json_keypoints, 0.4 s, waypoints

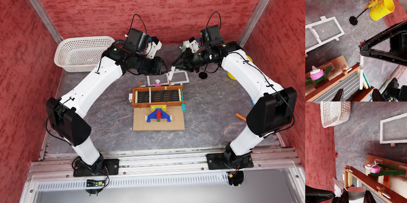R 375 -79 245, 28 74 -61, -1 -63 -77, 18. L 333 -15 264, 25 -67 -69, -44 -72 54, 35. Camera -133 34 831, 49 0 -87, -5 -100 -2
{"right": {"points": [341.3, -168.4, 317.8, 374.8, -67.4, 259.2, 374.3, -91.3, 229.9]}, "left": {"points": [302.4, 65.5, 347.4, 320.2, -35.2, 278.9, 344.8, 4.5, 249.2]}}

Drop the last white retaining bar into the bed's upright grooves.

{"right": {"points": [340.4, -165.7, 320.8, 375.0, -68.7, 258.3, 375.3, -81.0, 242.6]}, "left": {"points": [302.4, 65.6, 347.6, 320.1, -35.5, 279.4, 345.1, 4.7, 249.3]}}
